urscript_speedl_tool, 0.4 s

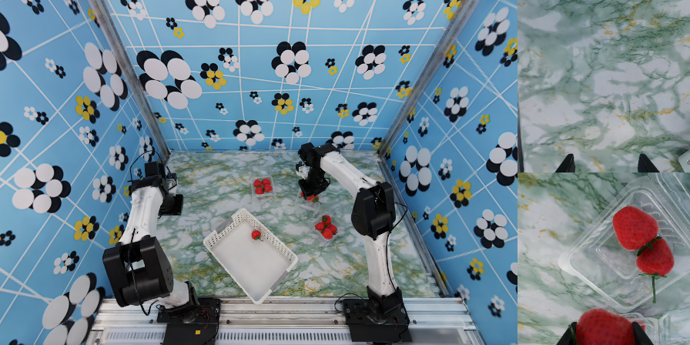R 206 784 516, -1 100 -3, 92 2 39, 37. L -320 732 418, -8 96 25, 100 7 4, 46. Camera 885, -1 77 63, 100 1 0

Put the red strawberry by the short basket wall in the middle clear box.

speedl(in_tool([0.002, 0.004, 0.003, 0.00, -0.01, 0.01]), a=5) # right
rq_move(163) # right
speedl(in_tool([0.000, 0.000, 0.000, 0.00, 0.00, 0.00]), a=5) # left
rq_move(130) # left
